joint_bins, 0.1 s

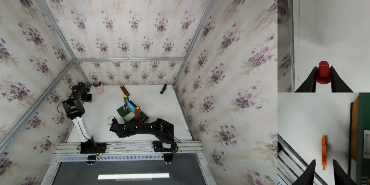R joints 77 103 70 -35 13 30, 128 84 76, 32 32 -89, 70 -71 0, 36. L joints 19 133 117 -68 0 8, 449 466 68, 11 4 -99, 20 -98 -2, 27. Camera -128 -71 883, 65 -1 -76, -2 -100 0

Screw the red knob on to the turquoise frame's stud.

128 128 128 128 128 128 110 128 128 128 128 128 128 0
